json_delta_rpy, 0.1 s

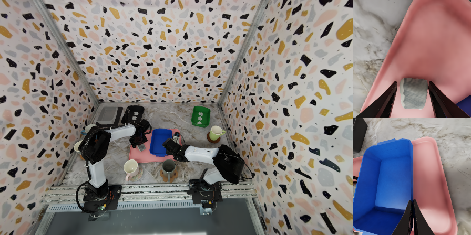R 241 -108 58, 63 14 -77, -9 -97 -25, 4. L 302 129 19, 13 10 -99, 54 -84 -2, 59. Camera -180 -62 891, 64 -9 -76, -8 -100 5

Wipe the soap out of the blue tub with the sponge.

{"right": {"position": {"x": 2.2, "y": 1.7, "z": 4.0}, "rotation": {"roll": 0.1, "pitch": 0.0, "yaw": -0.5}, "grip": 0.00}, "left": {"position": {"x": -0.1, "y": -2.0, "z": 20.3}, "rotation": {"roll": -0.1, "pitch": -0.8, "yaw": -0.2}}}
